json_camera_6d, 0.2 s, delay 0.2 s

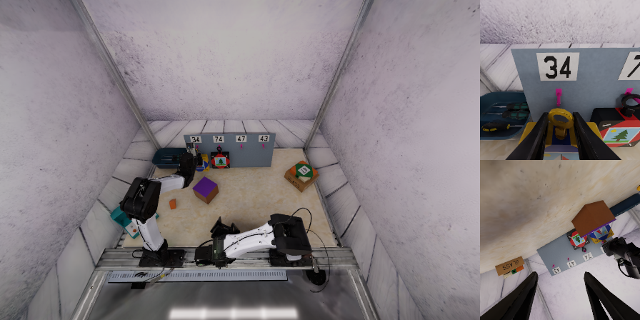R -67 296 747, -3 -32 95, -86 -48 -19, 64. L -271 -47 967, -2 -61 79, 100 -3 1, 33. Camera 893, 0 -66 -75
{"right": {"position": [-0.067, 0.296, 0.747], "rotation": [-0.512, 0.818, 0.264, -0.858, -0.476, -0.191], "gripper": 0.064}, "left": {"position": [-0.271, -0.047, 0.967], "rotation": [-0.013, -0.791, -0.611, 1.000, -0.025, 0.011], "gripper": 0.033}}

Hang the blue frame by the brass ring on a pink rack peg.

{"right": {"position": [-0.067, 0.296, 0.747], "rotation": [-0.511, 0.818, 0.264, -0.859, -0.475, -0.190], "gripper": 0.065}, "left": {"position": [-0.274, -0.056, 0.977], "rotation": [-0.014, -0.802, -0.597, 1.000, -0.026, 0.012], "gripper": 0.000}}
